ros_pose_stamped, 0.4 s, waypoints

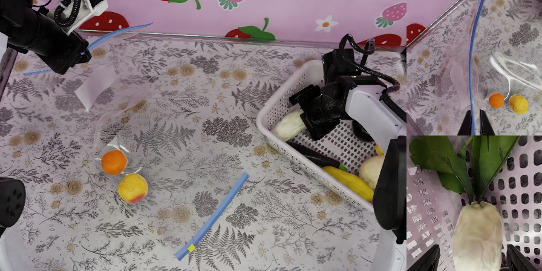R 472 -228 50, 30 24 -92, -73 -56 -39, 71. L 420 229 312, 40 -29 -87, -66 -75 -5, 8. Camera -17 4 839, 48 0 -88, 5 -100 2
right_pose: {position: {x: 0.4721, y: -0.2281, z: 0.0498}, orientation: {x: -0.880, y: 0.432, z: -0.082, w: 0.179}}
right_gripper: {position: 0.0709}
left_pose: {position: {x: 0.4203, y: 0.2290, z: 0.3116}, orientation: {x: 0.902, y: -0.347, z: 0.247, w: 0.067}}
left_gripper: {position: 0.0080}

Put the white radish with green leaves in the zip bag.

right_pose: {position: {x: 0.4694, y: -0.2246, z: 0.0370}, orientation: {x: -0.881, y: 0.433, z: -0.082, w: 0.170}}
right_gripper: {position: 0.0696}
left_pose: {position: {x: 0.4200, y: 0.2289, z: 0.3115}, orientation: {x: 0.902, y: -0.347, z: 0.247, w: 0.067}}
left_gripper: {position: 0.0000}
